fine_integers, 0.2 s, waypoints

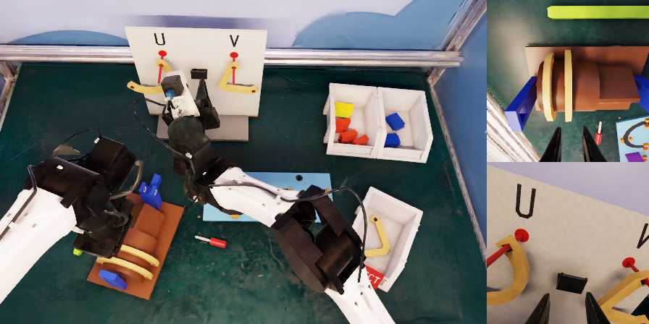R 538 68 198, 100 -2 1, -3 -96 27, 33. L 233 203 129, 2 -1 -100, 96 -28 2, 21. Camera -2 -3 859, 48 -4 -88, -2 -100 3
53769,6751,19759,20561,2591,20719,3306,23332,20326,12862,25003,18709,74,2106

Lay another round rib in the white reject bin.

53869,6776,19291,20602,2659,20562,3354,23135,20181,12157,25293,18733,15,2124
